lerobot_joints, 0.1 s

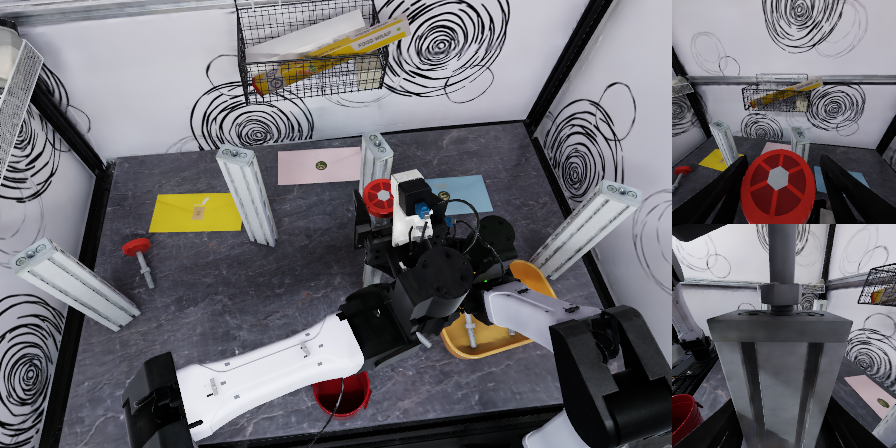R joints 15 100 43 63 -68 5, 336 -55 236, 12 99 4, 99 -12 1, 61. L joints -67 111 99 14 -81 2, 341 -62 384, 97 25 0, 25 -97 0, 77. Camera 15 4 865, 50 1 -87, -1 -100 -1
{"right_j1.pos": 14.8, "right_j2.pos": 99.6, "right_j3.pos": 43.4, "right_j4.pos": 62.5, "right_j5.pos": -68.4, "right_j6.pos": 5.2, "right_grip.pos": 65, "left_j1.pos": -67.3, "left_j2.pos": 111.5, "left_j3.pos": 99.0, "left_j4.pos": 14.2, "left_j5.pos": -81.1, "left_j6.pos": 1.9, "left_grip.pos": 83}

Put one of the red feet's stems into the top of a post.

{"right_j1.pos": 14.9, "right_j2.pos": 99.9, "right_j3.pos": 43.2, "right_j4.pos": 62.5, "right_j5.pos": -69.1, "right_j6.pos": 5.5, "right_grip.pos": 42, "left_j1.pos": -67.9, "left_j2.pos": 111.9, "left_j3.pos": 100.9, "left_j4.pos": 9.8, "left_j5.pos": -85.3, "left_j6.pos": -1.2, "left_grip.pos": 82}
